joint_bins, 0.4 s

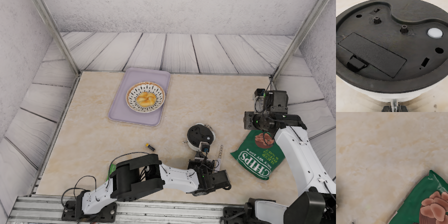R joints -2 75 60 -42 -1 -2, 335 -315 181, 56 -1 -83, 0 -100 1, 45. L joints -78 132 83 -18 -59 -58, 242 -119 32, 89 -1 -46, -7 -99 -9, 6. Camera -96 -1 867, 55 3 -83, 4 -100 0

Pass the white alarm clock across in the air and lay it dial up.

128 128 128 128 128 128 130 151 114 140 110 169 115 0
